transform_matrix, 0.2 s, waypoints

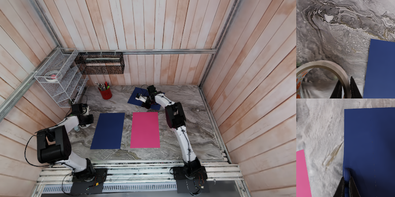R 512 -13 15, 20 58 -79, 94 -33 0, 8. L 361 390 48, 49 7 -87, 16 -99 1, 14. Camera -135 -60 890, 64 0 -77, -2 -100 -1
right matrix: 0.260 0.945 0.199 0.512 0.748 -0.327 0.578 -0.013 0.611 -0.001 -0.792 0.015; gripper: 0.008
left matrix: 0.856 0.160 0.492 0.361 0.142 -0.987 0.073 0.390 0.497 0.007 -0.868 0.048; gripper: 0.014

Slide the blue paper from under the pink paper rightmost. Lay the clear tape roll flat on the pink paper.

right matrix: 0.264 0.945 0.192 0.510 0.752 -0.327 0.572 -0.013 0.603 -0.007 -0.797 0.011; gripper: 0.000
left matrix: 0.822 0.166 0.544 0.369 0.136 -0.986 0.096 0.393 0.553 -0.005 -0.833 0.072; gripper: 0.000
